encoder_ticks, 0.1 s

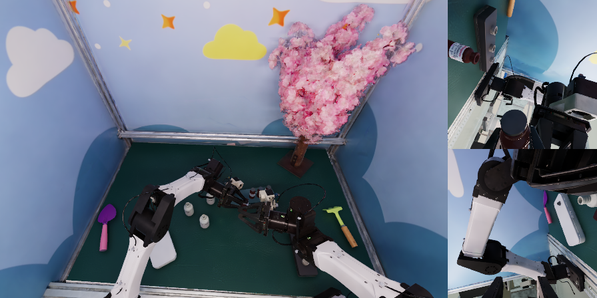R joints 24 67 28 27 -50 88, 249 -63 222, 29 95 -14, -18 -9 -98, 32. L joints -30 136 105 -41 82 -38, 326 -79 142, -47 -87 -12, 26 -27 93, 25. Camera -56 -1 860, 68 0 -73, -1 -100 0
2323,2808,2367,2350,1476,3047,32,1707,3595,3237,1579,2986,1618,25

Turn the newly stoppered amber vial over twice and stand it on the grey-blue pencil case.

2345,2767,2324,2517,1415,3069,32,1708,3596,3256,1530,3020,1318,0
